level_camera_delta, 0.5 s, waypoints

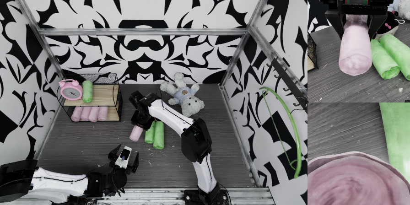R -64 779 449, -23 97 8, 91 24 -33, 38. L -109 763 306, 29 21 93, 92 21 -33, 86. Camera 899, 1 79 62, 100 -2 0

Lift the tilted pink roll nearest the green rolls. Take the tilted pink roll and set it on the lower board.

R500500499500500501462 L496512500498500507501
